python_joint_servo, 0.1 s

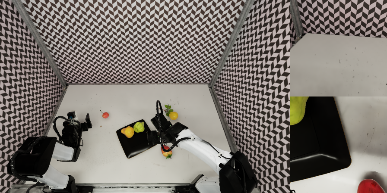R joints 38 77 52 -42 2 27, 245 -122 103, 34 20 -92, 19 -97 -14, 91. L joints -1 91 13 71 -10 -1, 373 329 115, 98 16 -14, 16 -99 0, 92. Camera -112 -58 886, 64 0 -77, 0 -100 0
right.servo_j([0.657, 1.337, 0.916, -0.731, 0.038, 0.478])
right.gripper.move(0.091)
left.servo_j([-0.016, 1.593, 0.229, 1.239, -0.182, -0.021])
left.gripper.move(0.092)

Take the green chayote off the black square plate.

right.servo_j([0.671, 1.543, 1.175, -0.879, -0.006, 0.729])
right.gripper.move(0.092)
